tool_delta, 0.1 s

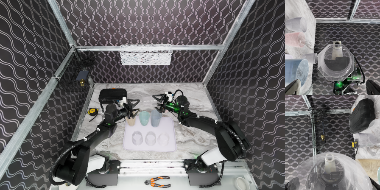R 74 637 473, -88 7 46, 5 100 -6, 83. L -35 640 435, 84 6 54, 3 -100 6, 93. Camera 881, -1 77 63, 100 1 0

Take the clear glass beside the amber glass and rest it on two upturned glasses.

R500477493510503495496 L498519501494495504501
